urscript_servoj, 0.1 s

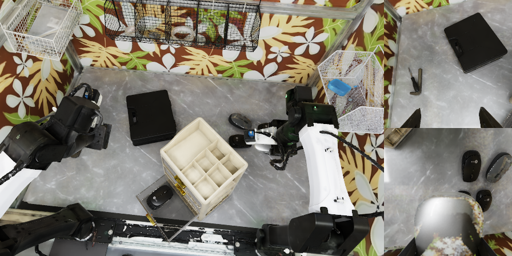R joints -1 82 87 -82 -4 -94, 276 -290 220, 20 7 -98, 98 5 20, 56. L joints -32 60 81 -74 -24 -16, 235 240 304, 67 6 -74, -8 -99 -15, 66. Camera -91 -46 887, 52 2 -86, 9 -100 3
servoj([-0.0105, 1.4360, 1.5187, -1.4397, -0.0723, -1.6405]) # right
rq_move(106) # right
servoj([-0.5536, 1.0466, 1.4073, -1.2951, -0.4168, -0.2813]) # left
rq_move(80) # left

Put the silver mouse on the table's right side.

servoj([-0.0547, 1.4620, 1.4046, -1.3396, -0.0296, -1.6489]) # right
rq_move(214) # right
rq_move(78) # left
